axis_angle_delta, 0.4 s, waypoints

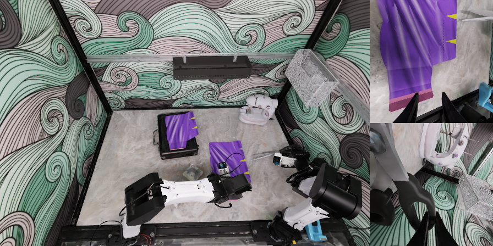R 343 -475 120, 97 -15 -17, 20 23 95, 10. L 152 -133 88, 33 -41 -85, -3 -90 43, 36. Camera -116 75 884, 64 -1 -77, -2 -100 -1

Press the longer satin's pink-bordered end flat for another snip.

right position: -0.1 0.5 -1.7; rotation: -0.08 0.66 -0.75 3.0; gripper: 0.0
left position: -0.1 0.8 -1.5; rotation: 0.71 -0.48 0.51 2.2; gripper: 3.6
